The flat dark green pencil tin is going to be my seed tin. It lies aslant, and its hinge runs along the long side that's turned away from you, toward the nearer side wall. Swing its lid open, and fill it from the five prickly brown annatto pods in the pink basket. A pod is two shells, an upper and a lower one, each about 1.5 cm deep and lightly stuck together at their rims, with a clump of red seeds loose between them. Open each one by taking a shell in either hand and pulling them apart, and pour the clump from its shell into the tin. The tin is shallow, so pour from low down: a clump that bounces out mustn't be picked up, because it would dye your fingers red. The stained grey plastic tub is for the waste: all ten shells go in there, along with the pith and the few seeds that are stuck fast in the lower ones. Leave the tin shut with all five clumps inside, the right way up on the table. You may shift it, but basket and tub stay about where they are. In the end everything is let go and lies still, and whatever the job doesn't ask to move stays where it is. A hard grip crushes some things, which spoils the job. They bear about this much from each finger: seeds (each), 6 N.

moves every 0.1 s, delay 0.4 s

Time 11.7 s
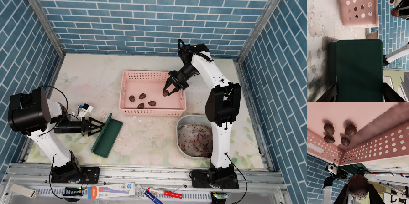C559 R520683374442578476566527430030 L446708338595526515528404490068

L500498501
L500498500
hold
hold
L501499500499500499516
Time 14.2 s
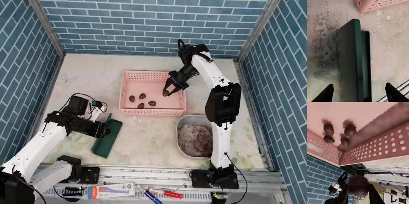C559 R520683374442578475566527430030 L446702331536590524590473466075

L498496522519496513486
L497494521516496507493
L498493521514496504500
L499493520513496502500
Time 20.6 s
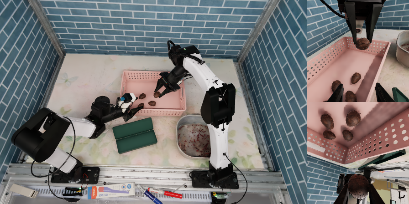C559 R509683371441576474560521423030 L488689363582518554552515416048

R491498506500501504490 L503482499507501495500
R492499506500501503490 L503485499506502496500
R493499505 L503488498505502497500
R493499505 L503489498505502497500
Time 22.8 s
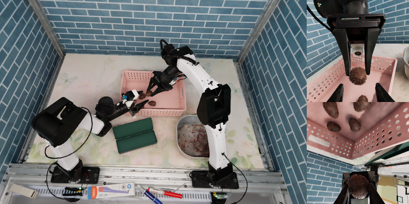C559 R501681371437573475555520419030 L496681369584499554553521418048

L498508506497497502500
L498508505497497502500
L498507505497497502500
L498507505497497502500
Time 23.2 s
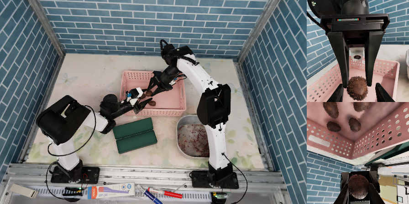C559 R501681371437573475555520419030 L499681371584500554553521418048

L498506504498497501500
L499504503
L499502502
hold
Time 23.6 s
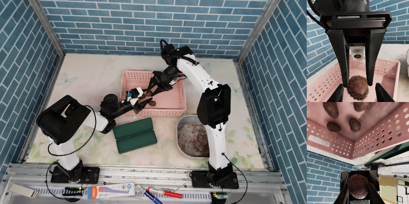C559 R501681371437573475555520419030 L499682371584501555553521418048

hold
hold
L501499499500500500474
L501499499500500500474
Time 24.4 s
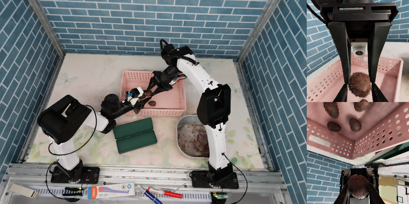C559 R501681372436573476555521419030 L498684372582503557555520419033

L500498499
L500498499
R501499498499499500490 L500498499
R503498497
R506493498 L500498499
R510488500 L500498500
R516486500504496500490 L498501494499500500490
R521486499508494501490 L497506488497500501490
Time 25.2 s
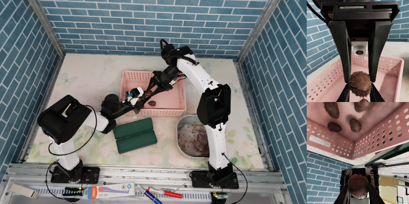C559 R501681372437573476555520419030 L498684372582503557555520419029

R530495492516488499490 L494515471493501504490
R538499485524484497490 L491523456488503507490
R546501476533476494490 L488527443484505511490
R548501474541470492490 L485529439481506514490
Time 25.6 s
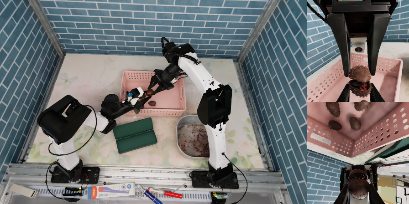C559 R503678371437574475556522420030 L499683372583503556555521419029

R552505473545464490490 L484529437480507515490
R555510472546461487490 L484532436479508516490
R556513473546459484490 L486541442480509516490
R556514475546458481490 L487549447480509517490
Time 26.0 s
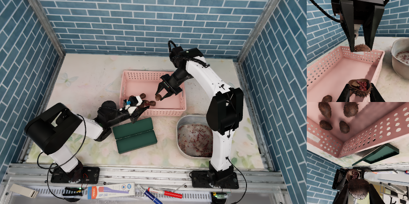C559 R513679363443580478569531435030 L496687358585512551549517414029

R551519481545458479490 L487566458478508521490
R545524488545459477490 L486575466478506525490
R533537494540463477490 L484576475478504530490
R524546499536467479490 L483575479479502534490
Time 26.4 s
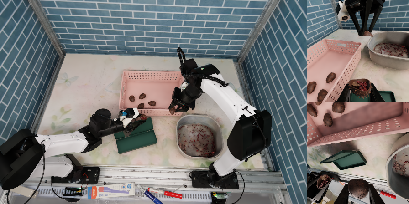C559 R529681349458591494589540479030 L493687340588525540539511408029

R518553503527476484490 L485556485483501534490
R515556504520483488490 L488538492487500532490
R512547506514491493490 L487525495489499531490
R510538505511495496490 L484522494489498532490
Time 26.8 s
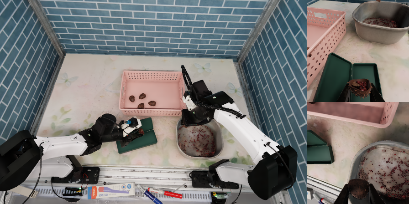C559 R541689338474596515594521528030 L490705330582551527531500405029

R507521507509497498519 L483520493489498532490
R505510507507498498519 L483518493489499531490
R507493510505500498514 L484516494491499527490
R510483511503501498500 L485514494493499523490
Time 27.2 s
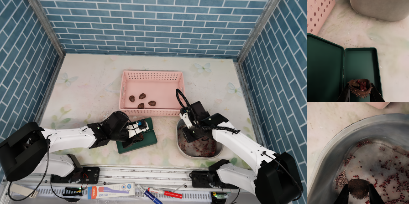C559 R546708332483596520588506547030 L490712329566573519529498404029

R515463520504505499500 L485513493495499517490
R516446529506508500500 L487512494496499513490
R519442541508512501500 L487512495497499510490
R523447545509515502500 L489511496497499508490
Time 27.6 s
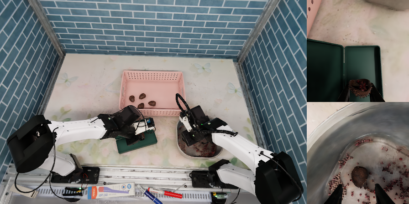C559 R548711332484596521587504549048 L491712330549586513529498404029

R531465552507517501500 L490510496498499507490
R535478558507518501500 L491509496498500506490
R537487563507518500500 L492509497498499506490
R538489568508518500500 L493507497499500505490
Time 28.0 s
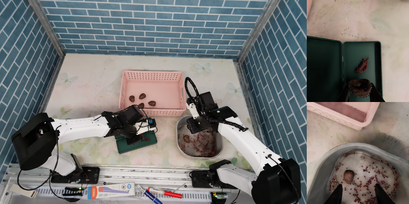C559 R552695343484594530592502539048 L490712329542590512529499404029

R535488566510515500500 L495505498499500503490
R534487563510514500500 L497502499
R526488548509510499500
R519489537508507499500
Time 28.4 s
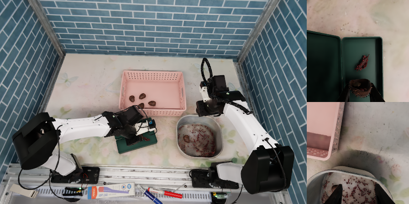C559 R563689359491593535598502520048 L489714328539591511530499404029

R512491523507504499500
R509492516506503499500
R508493512505503499500
R507493512505503499500
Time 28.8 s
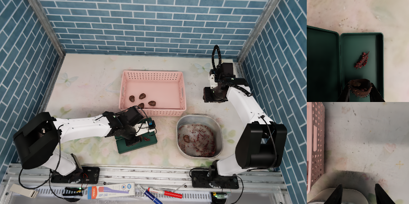C559 R572688375495592539600502508048 L488714328537592510530499404029

R507494512505502499500
R507494511505502499500
R506495510504502499500
R503496507503501499500
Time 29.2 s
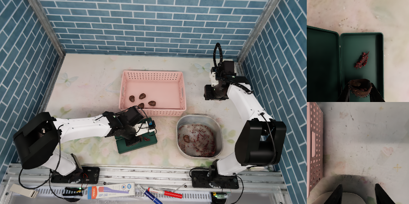C559 R573687377496592540600502507048 L488714328537592510529499404029

R502497505
R501499502
hold
hold
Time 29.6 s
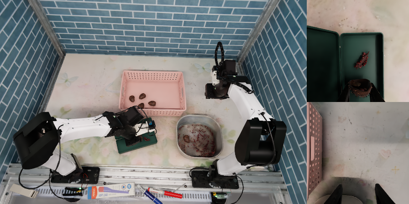C559 R575686379496590542600502505048 L488714328537592510529499404029

hold
L503497499499500501490
L505494498
L517483499500504501490
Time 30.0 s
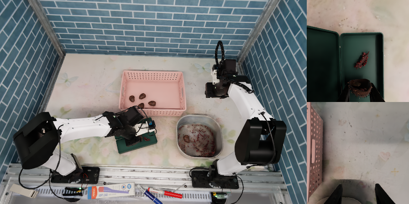C559 R575686380496590544600502505048 L488714328537592510529499404029

L528471500501507501490
L541460502504513499490
L546455502506518498490
L547456501507521497490
L548457501507523497490
L552464501507525496490
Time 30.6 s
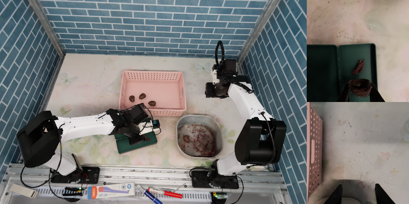C559 R575686380496590544600501505048 L495709328538592509524499403029

L557470500508526496490
L562482499508526495490
L566489498509526494490
L566500499509526493490
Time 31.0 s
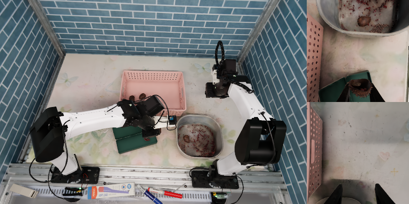C559 R575686380497590544600501505048 L512694331545589509505508400029

L566507501510526492490
L561519502509522492490
L560528502508519491490
L557533501505514493490
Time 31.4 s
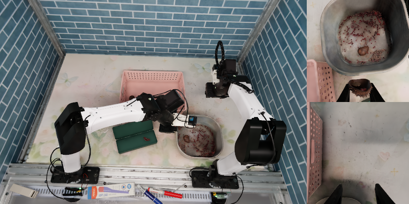C559 R575686380497590544600501505048 L533689333552586505481517403029

L558534502504510493490
L553526502503507493490
L546519500502504494490
L531506500501503495517
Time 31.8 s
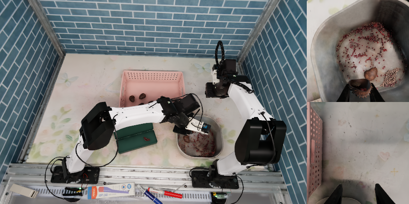C559 R575686380497590544600501505048 L550700334554584499462524411029

L521497499500502495517
L505485500499502498513
L495476501498502500500
L485461506498500502500
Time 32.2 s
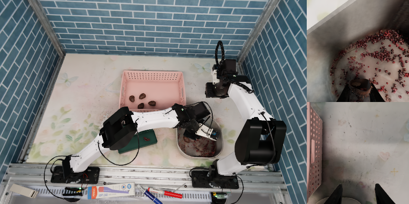C559 R575686380497590544600501505048 L564713334555584497456526414031

L476447508497500504500
L469434518498497503500
L466424526499496502500
L455434532499495503500
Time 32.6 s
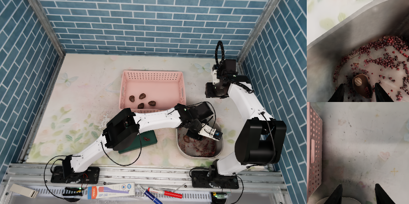C559 R575686380497590544600501505048 L566712334555584497455526415045

L447450534498494505500
L434471535496494508500
L429482536494494510500
L427487535493494510500
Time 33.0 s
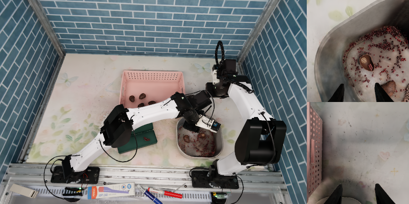C559 R575686380497590544600501505048 L559700341550587498457523413045

L426490533492494511500
L429489532491495509500
L432487532492495507500
L444494533493495504500
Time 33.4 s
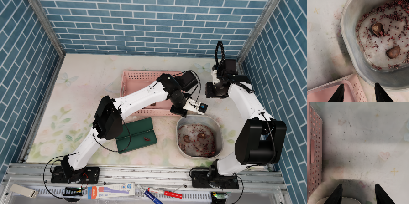C559 R575686380497590544600501505048 L540693356543590500463517409045

L452511533493494503500
L464532522492496504500
L473547513491497504500
L482544502491498504500
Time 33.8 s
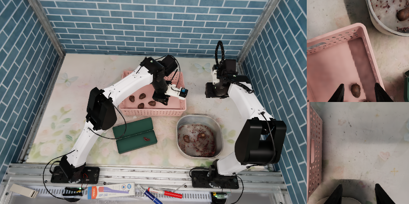C559 R575686380497590544600501505048 L518692372534594499471509405045

L489535498492499502500
L496519498495500500500
L498509498496500499500
L498506498497500499500
